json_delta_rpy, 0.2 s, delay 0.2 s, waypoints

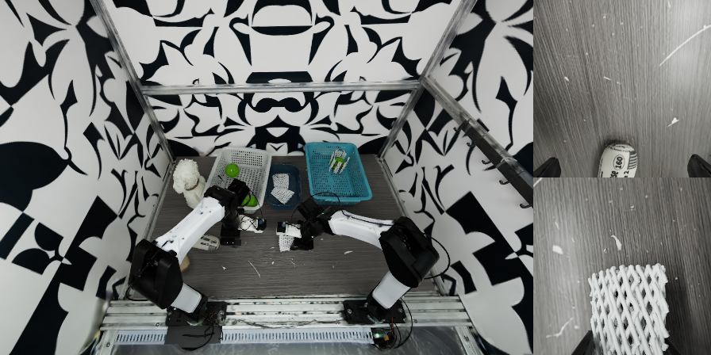R 234 -42 46, -2 47 -88, 99 -10 -7, 43. L 234 174 135, 1 -7 -100, -100 5 -1, 86. Camera -127 63 907, 63 0 -78, -1 -100 0

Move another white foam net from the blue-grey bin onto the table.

{"right": {"position": {"x": -2.0, "y": 0.0, "z": -18.2}, "rotation": {"roll": -1.0, "pitch": 1.5, "yaw": -0.1}, "grip": 0.46}, "left": {"position": {"x": 2.0, "y": 2.9, "z": 1.7}, "rotation": {"roll": 4.0, "pitch": 0.0, "yaw": -2.6}}}
